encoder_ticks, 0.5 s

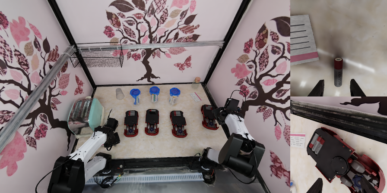R joints -30 69 44 -30 -1 45, 271 -457 131, 50 -28 -82, -85 -33 -40, 55. L joints -13 59 26 -51 -4 -36, 145 283 35, 12 5 -99, 37 -93 0, 40. Camera -150 49 860, 65 0 -76, -3 -100 -3
1709,2835,2546,1705,2041,2555,55,1899,2723,2339,1471,2001,1643,40

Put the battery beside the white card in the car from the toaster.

1709,2835,2546,1705,2041,2555,55,1912,2761,2302,1554,2004,1667,40
